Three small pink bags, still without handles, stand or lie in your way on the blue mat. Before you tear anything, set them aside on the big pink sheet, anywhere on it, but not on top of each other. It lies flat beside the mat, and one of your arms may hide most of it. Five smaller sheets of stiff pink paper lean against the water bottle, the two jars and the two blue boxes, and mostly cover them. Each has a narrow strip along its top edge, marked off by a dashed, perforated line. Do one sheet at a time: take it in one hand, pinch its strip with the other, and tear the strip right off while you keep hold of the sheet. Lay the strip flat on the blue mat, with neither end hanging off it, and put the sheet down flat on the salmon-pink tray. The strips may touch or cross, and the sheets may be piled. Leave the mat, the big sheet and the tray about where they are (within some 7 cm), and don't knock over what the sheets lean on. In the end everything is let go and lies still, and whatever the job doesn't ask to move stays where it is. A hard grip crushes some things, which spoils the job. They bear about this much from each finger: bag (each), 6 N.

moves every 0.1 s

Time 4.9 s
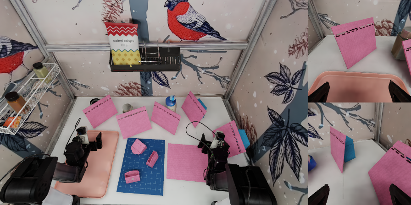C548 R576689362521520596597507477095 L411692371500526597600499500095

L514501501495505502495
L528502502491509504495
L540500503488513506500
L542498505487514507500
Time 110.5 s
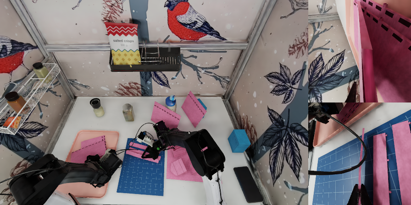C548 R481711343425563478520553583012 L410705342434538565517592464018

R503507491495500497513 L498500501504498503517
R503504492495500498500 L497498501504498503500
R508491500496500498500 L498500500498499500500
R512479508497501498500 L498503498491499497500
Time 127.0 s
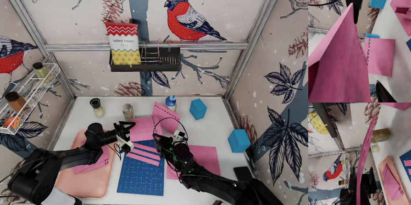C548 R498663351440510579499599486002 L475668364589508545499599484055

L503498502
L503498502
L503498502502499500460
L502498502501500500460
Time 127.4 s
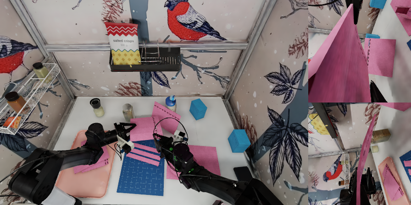C548 R498663351440510580499599486002 L476668364589507545500599484026

L501498502501500500465
L500499502501499500485
R499498499
R499496499 L499502500
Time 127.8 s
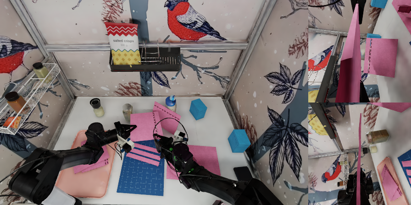C548 R498664351441512580500599485002 L476667365589506545500599486002

R499496499 L499502500
R499497499 L499502500
R499496499501498501540 L499502500
R499497499501498501540 L499502500
R500498500501500501526 L500502499
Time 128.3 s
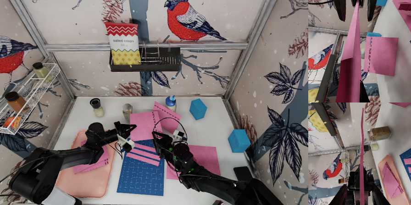C548 R497663350438510578499599486041 L476667365588507547500599486002

R502500501 L501501497
R504502502 L501501496
R504504502 L501501497
R504504502 L500501497
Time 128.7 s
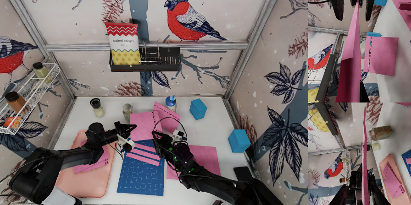C548 R497662350438509578498599487041 L476667365588507547500599486002

R508507502499495499500 L500501497
R513510502499488500500 L500501497
R515512503499482501500 L500501498
R510514498499476501500 L500500498
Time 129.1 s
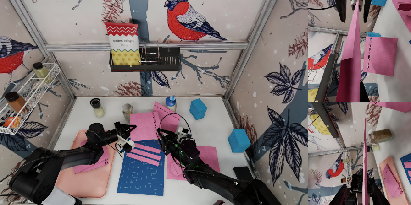C548 R503663354434508575497599486041 L476668365588507547500599485002

R501515501499473501500
R498514506500472501500
R493507511501477501500
R490496512504482501500
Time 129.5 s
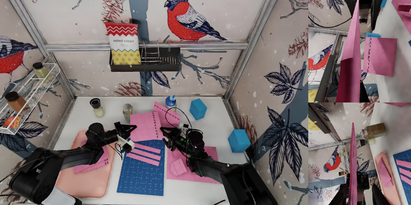C548 R506669360422511561498598481041 L476668365588507546500599485002

R489492510506486501500
R492495505505490500500
R496500506503494500500
R498501506502496499500
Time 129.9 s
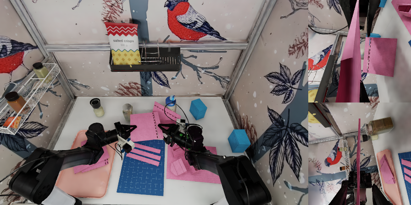C548 R503668363417508555498599483041 L476668365588507546500599485002

R498501509502497499500
R499501510502497499500
R499503509502497499500
R499504508501497499500
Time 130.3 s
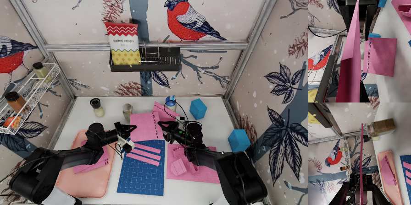C548 R503667366416507554498599484041 L476668365588507546500599485002

R499503508502498499500
R499502505
R500502503
R500503501
